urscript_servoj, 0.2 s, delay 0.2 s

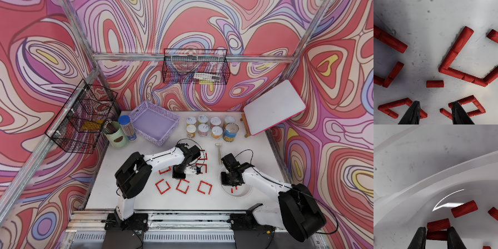R joints 26 76 33 -38 0 26, 195 -213 18, 16 6 -99, -2 -100 -7, 21. L joints -51 112 80 -65 -6 39, 223 66 46, 0 18 -98, -100 0 0, 36. Camera -101 17 896, 63 0 -78, 0 -100 1
servoj([0.4459, 1.3189, 0.5726, -0.6630, 0.0075, 0.4618]) # right
rq_move(196) # right
servoj([-0.8822, 1.9628, 1.3901, -1.1423, -0.1121, 0.6886]) # left
rq_move(156) # left

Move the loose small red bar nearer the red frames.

rq_move(255) # right
servoj([-0.8863, 1.9810, 1.3670, -1.0837, -0.1098, 0.6833]) # left
rq_move(155) # left
